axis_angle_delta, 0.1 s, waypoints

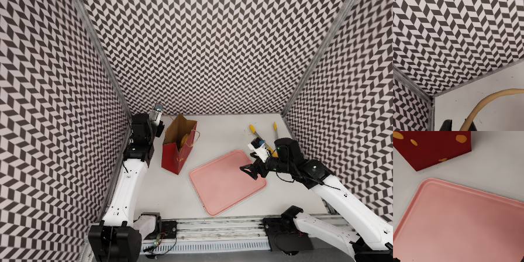R 217 -119 245, 45 62 -64, 73 -67 -14, 92. L 398 291 349, 96 0 -28, -12 -89 -44, 8. Camera -112 116 881, 62 -2 -78, -3 -100 0

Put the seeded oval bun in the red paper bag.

right position: 0.0 0.1 0.0; rotation: -0.73 -0.22 0.65 0.8; gripper: 9.4
left position: 1.5 2.4 -1.0; rotation: -0.81 0.53 -0.25 5.7; gripper: 0.7
